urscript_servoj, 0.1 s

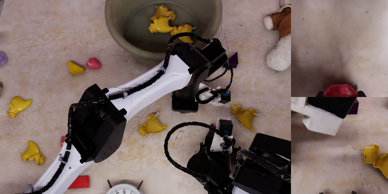R joints 59 110 11 54 58 39, 249 -163 13, 92 -11 -38, -11 -99 1, 31. L joints -50 147 130 -73 -1 44, 320 -70 19, -1 0 -100, -100 6 1, 36. Camera -7 -1 850, 39 4 -92, 2 -100 -4
servoj([1.0363, 1.9119, 0.1948, 0.9366, 1.0071, 0.6864]) # right
rq_move(172) # right
servoj([-0.8700, 2.5592, 2.2726, -1.2723, -0.0152, 0.7663]) # left
rq_move(157) # left

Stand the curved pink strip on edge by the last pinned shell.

rq_move(185) # right
rq_move(168) # left
